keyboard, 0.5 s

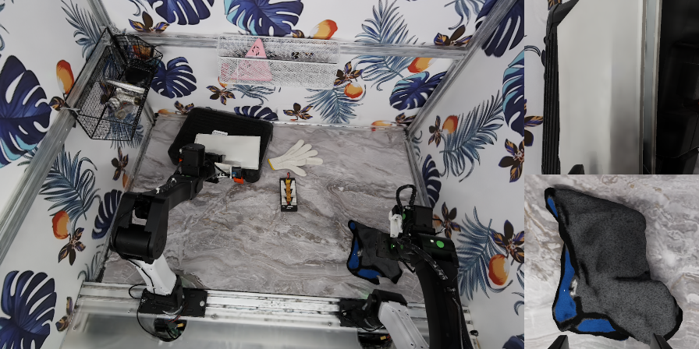R 380 807 240, 6 95 29, 98 -1 -18, 51. L -135 836 566, 40 57 72, -2 79 -61, 34. Camera 944, 1 85 52, 100 -1 0

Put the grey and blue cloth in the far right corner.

L> a2 r21 s33 l1
